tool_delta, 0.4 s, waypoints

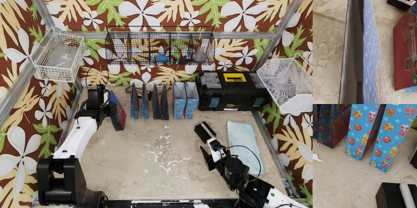R 227 714 334, -33 28 90, 90 -21 39, 52. L -226 690 528, 6 70 71, 99 -15 6, 22. Camera 878, 0 78 62, 100 0 0

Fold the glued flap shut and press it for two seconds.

R472506502498487493501 L537515545507515514497
